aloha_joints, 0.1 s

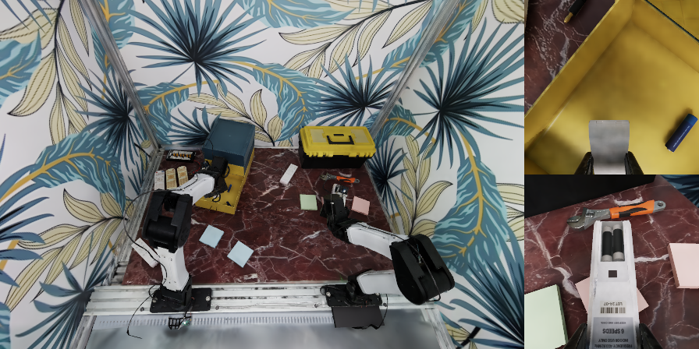R joints 18 78 27 8 33 26, 334 -294 83, 73 -34 -59, -41 -91 2, 40. L joints -16 109 73 -32 -16 -37, 426 231 64, 42 16 -89, 40 -91 2, 24. Camera -113 76 901, 60 -6 -80, -3 -100 5
[-0.276, 1.894, 1.280, -0.551, -0.287, -0.646, 0.25, 0.313, 1.353, 0.470, 0.138, 0.578, 0.462, 0.42]

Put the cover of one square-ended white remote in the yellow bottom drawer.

[-0.271, 1.929, 1.271, -0.528, -0.305, -0.634, 0.18, 0.314, 1.376, 0.476, 0.142, 0.588, 0.488, 0.00]
